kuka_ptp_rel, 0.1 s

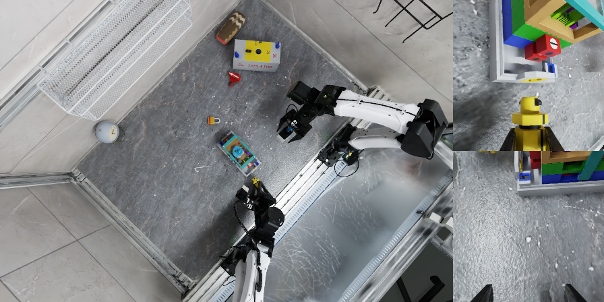R joints 11 80 44 -48 -39 -71, 208 -160 86, -4 63 -77, 99 -7 -10, 60. L joints -71 64 12 11 -21 -69, 142 61 52, 56 -55 -62, -9 -79 61, 23. Camera 289 91 928, 5 -5 -100, -73 -68 0

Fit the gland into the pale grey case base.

R: PTP_REL {A1 -3.02, A2 1.16, A3 -2.17, A4 1.24, A5 -3.88, A6 -3.95}
R: GRIP(59.6)
L: PTP_REL {A1 -0.02, A2 3.21, A3 0.02, A4 3.29, A5 0.20, A6 -0.29}
L: GRIP(0.0)
